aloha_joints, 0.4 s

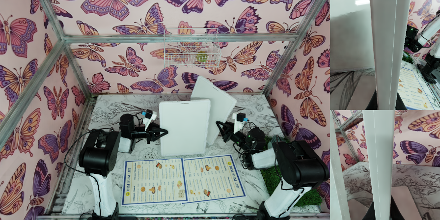R joints 5 103 29 72 -33 15, 408 -180 153, 79 61 -3, 58 -77 -28, 13. L joints -9 114 48 58 77 -14, 364 82 151, 7 -100 -2, -93 -7 37, 13. Camera -117 85 888, 64 0 -77, -1 -100 0
[-0.157, 1.998, 0.845, 1.010, 1.352, -0.237, 0.14, 0.084, 1.789, 0.498, 1.256, -0.577, 0.253, 0.14]

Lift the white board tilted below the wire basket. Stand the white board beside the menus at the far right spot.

[-0.158, 1.960, 0.861, 1.009, 1.368, -0.229, 0.00, 0.086, 1.774, 0.492, 1.259, -0.570, 0.249, 0.00]
